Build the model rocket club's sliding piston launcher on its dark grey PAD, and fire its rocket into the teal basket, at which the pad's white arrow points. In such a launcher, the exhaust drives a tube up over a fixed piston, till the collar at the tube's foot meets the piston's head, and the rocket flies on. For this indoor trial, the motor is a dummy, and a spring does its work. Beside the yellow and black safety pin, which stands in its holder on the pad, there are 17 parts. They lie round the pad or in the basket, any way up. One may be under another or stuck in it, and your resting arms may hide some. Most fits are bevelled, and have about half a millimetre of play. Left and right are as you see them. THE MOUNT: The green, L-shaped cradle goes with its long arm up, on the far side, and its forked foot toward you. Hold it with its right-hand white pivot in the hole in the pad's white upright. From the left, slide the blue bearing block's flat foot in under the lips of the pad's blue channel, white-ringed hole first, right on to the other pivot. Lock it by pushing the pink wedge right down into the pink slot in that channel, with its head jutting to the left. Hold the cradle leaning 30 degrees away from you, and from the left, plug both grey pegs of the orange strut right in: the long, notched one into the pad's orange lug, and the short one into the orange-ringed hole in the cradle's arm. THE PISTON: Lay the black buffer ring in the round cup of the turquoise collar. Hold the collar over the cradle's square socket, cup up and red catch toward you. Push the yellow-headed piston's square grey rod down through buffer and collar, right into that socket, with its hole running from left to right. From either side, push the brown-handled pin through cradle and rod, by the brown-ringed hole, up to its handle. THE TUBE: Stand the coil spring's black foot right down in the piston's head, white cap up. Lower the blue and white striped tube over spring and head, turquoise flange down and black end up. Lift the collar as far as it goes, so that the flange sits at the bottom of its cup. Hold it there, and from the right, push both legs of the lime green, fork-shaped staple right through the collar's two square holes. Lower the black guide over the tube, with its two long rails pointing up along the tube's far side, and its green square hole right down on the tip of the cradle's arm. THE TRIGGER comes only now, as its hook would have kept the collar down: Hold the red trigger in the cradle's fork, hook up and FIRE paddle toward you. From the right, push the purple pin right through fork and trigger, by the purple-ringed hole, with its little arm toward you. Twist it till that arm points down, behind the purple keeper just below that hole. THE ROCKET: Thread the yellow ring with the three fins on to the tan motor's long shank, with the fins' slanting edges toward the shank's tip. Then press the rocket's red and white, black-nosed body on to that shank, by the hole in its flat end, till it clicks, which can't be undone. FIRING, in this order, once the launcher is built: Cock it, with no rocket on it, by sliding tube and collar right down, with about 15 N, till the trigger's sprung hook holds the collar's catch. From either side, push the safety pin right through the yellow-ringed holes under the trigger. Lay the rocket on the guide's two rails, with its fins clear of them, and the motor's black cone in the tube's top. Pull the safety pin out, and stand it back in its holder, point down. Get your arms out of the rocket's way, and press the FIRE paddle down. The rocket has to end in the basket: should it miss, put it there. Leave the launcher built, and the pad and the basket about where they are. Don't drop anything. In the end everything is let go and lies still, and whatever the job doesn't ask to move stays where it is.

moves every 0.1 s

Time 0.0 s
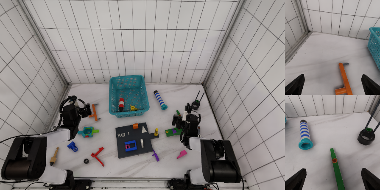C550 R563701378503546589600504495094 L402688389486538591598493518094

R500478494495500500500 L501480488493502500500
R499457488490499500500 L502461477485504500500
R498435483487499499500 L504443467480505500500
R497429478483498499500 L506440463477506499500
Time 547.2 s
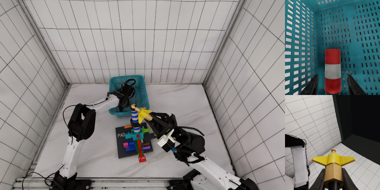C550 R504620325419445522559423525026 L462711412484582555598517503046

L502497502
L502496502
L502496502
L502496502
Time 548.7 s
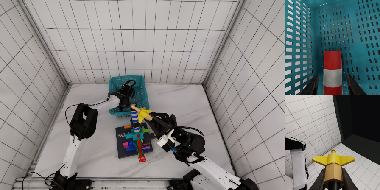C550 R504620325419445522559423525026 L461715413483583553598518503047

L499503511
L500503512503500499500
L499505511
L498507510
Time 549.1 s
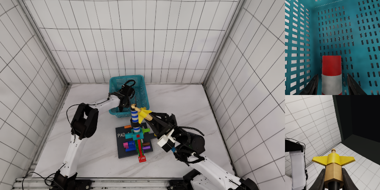C550 R504620325419445522559423525026 L461717415483582554598518503047

L497506510
L497504509
L498501508
L499499507
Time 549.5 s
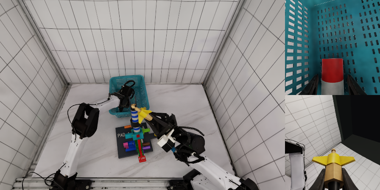C550 R504620325419445522559423525026 L461719416483582554598518503047

L500498506
L500498505
L500499505
L500499504
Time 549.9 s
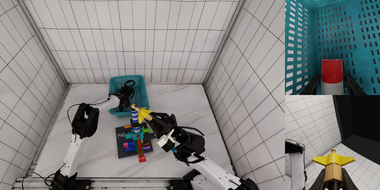C550 R504620325419445522559423525026 L461718417483582555598518503047

L500499504
L499500503
hold
hold
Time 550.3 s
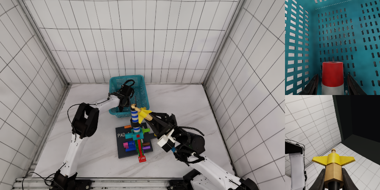C550 R504620325419445522559423525026 L461718418484582555598517504047

hold
L501500499500500500475
L501500499500500500475
L501500499500500500486
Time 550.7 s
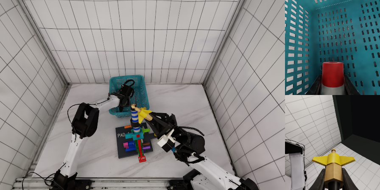C550 R504620325419445522559423525026 L461718418484582556598517504033

L501500499500500500490
L501500499500500500490
L501500499500500500490
L500500499
L501500499
L500500499
L500500500
R492497506494495499490 L502485500
R483494512487491497490 L505471499
R477492515483487496490 L506457500
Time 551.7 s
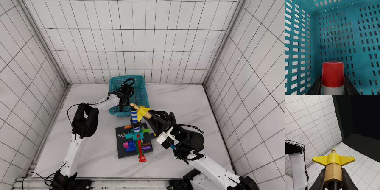C550 R503619327419446523558424530025 L461715419484581556598517504033

R475493515481486496490 L505450499500501500490
R477498509482486496490 L504456495
R478500507482486495490 L499457493498506503490
R478500506483486495490 L495453493498510506490
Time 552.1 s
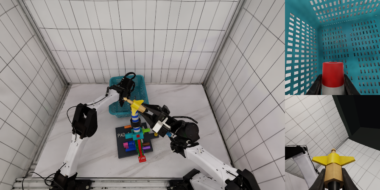C550 R497616332415452523553430548026 L463704420485581556598518501033

R477499506483486495490 L492446495499514507490
R476500506482485495490 L491435496502517506490
R475500506481485495490 L489428496504519506490
R477500505482486495490 L487428496505518505490
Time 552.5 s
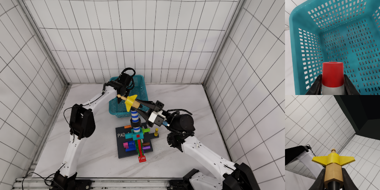C550 R492615335412457522546436562026 L463695419488581557596523488033

R477500503483486495490 L486428494505518505490
R478501502483486495490 L488431491505518504490
R477501502483486495490 L488433487505519504490
R482502500487489496490 L491445488505515503490
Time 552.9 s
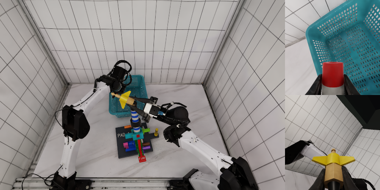C550 R486614339409464519537447576026 L459678418495579561591529471033

R482502499487489496490 L490445486506515503490
R482502498486489496490 L490446483506515503490
R479499499485488496490 L488445479505517504490
R483500498488489496490 L489454482504513503490
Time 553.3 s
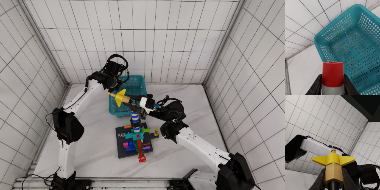C550 R482614340407468518532455584026 L458667416500576565586532462033

R483501498487489496490 L488454480505514503490
R482502498486489496490 L488454477506515503490
R479501498484488495490 L488450473506516504490
R483501496487489496490 L489455477506513502490
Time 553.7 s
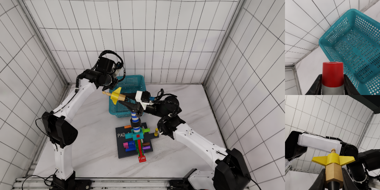C550 R477614342405473515524467591026 L454655411506573568579538451033

R483502496487489496490 L490454476508513502490
R482502496486489496490 L490456473508515503490
R479501496484488495490 L489454469508516504490
R483501495488490496490 L491459476508513503490
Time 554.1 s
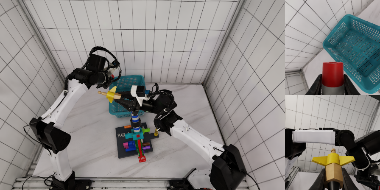C550 R473614344403477512517479596026 L452644405513569571571544445033

R489501493492492497490 L491459473508513503490
R493502492496494498490 L491462470508514504490
R495501492498494499490 L489461465508516505490
R495499492499495499490 L488457461510517505490
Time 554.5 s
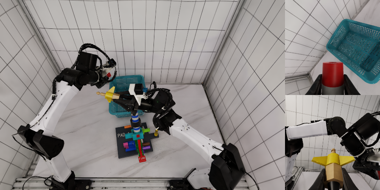C550 R472615344403480512515484597026 L450635398519565573562550440033

R495498492500495500490 L488455458512518505490
R496498493500496500490 L490461459511517506490
R498499496 L491464459512518507490
R499499498 L492467459512518508490
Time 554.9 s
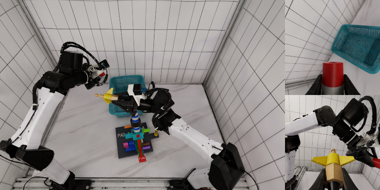C550 R471615342402480508511484598026 L446623387526558577549561437033

R500498499 L493473462510516507490
R500498500 L493473460512517508490
R500498500 L493473457513518509490
L494479462511516508490
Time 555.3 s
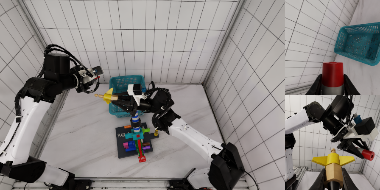C550 R471614342402480508511484598026 L443616377532553578534570438033

L495477460512517509490
L496479457513518510490
L497487465510515508490
L497489462511516509490
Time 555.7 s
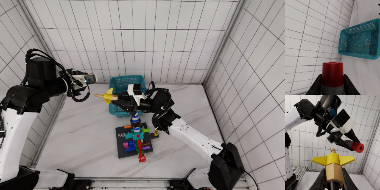C550 R471614342402480507511484598026 L441611368538548579521579442033

L498490461512517511490
L498494459513520514490
L498495458514521516490
L500498459514521516490
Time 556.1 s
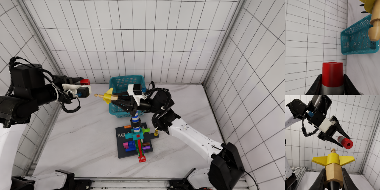C550 R471614342402480507511484598026 L439609357544544578500587451033

L503502463513520515490
L505503470510517512490
L509503478507513508490
L512502484505510505490
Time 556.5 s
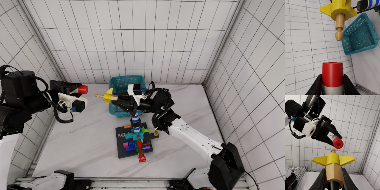C550 R471614342402480507511484598026 L440610350549543576483590460033

L513503487503507503490
L512502488503505502490
L509500490504503501490
L507498491505501500490
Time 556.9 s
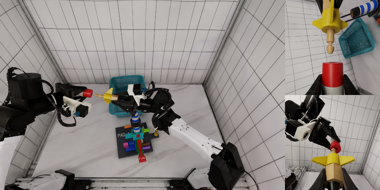C550 R471614342402480507511484598026 L444612348552545572478589461033

L506496492505501500490
L504494494505500499490
L501493496504500499490
L499494496503499498490
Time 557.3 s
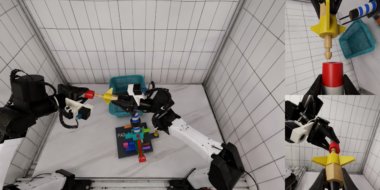C550 R471614342402480507511484598026 L446613347552545573476590463033

L499494496503500498490
L499494495503500498490
L500494495503500498490
L500494496503500498490
